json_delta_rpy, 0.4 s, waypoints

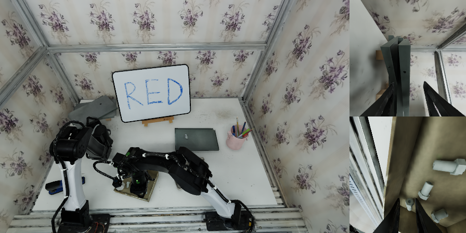R 120 77 22, -26 0 -97, 97 0 -26, 26. L 477 379 101, 76 65 -1, 0 1 100, 51. Camera -146 -66 863, 65 -2 -76, -2 -100 0

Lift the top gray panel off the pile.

{"right": {"position": {"x": 0.8, "y": -1.0, "z": -4.6}, "rotation": {"roll": -0.4, "pitch": -0.3, "yaw": -0.5}, "grip": 0.28}, "left": {"position": {"x": 0.9, "y": -0.9, "z": -2.9}, "rotation": {"roll": 0.5, "pitch": 1.1, "yaw": -0.6}, "grip": 0.55}}
